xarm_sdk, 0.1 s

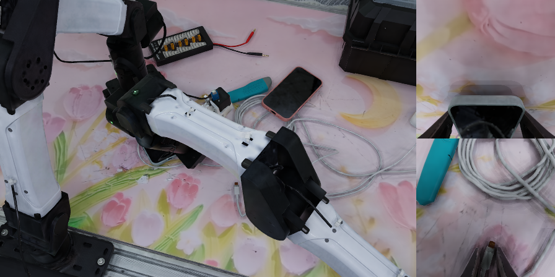R 277 106 14, 46 -37 -81, -60 -80 2, 17. L 312 253 24, -9 -8 -99, 70 -71 0, 74. Camera -126 -15 720, 50 15 -85, 26 -96 -1
right.set_servo_cartesian([277.2, 106.0, 14.2, 178.4, -36.2, -36.0])
right.set_gripper_position(167)
left.set_servo_cartesian([312.5, 253.1, 23.9, -179.8, 6.8, 44.8])
left.set_gripper_position(712)

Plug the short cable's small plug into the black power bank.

right.set_servo_cartesian([276.2, 108.9, 15.4, 179.1, -35.4, -36.3])
right.set_gripper_position(168)
left.set_gripper_position(308)
